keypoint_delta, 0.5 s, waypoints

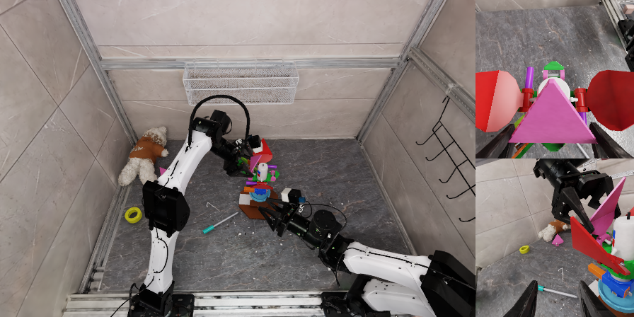R 90 673 368, -80 4 60, 59 22 78, 42. L 43 656 514, 75 66 -7, -9 -1 -100, 75. Camera 897, 0 77 64, 100 0 0

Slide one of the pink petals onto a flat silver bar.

R499499499499499499505501505 L500509498501501516499500487
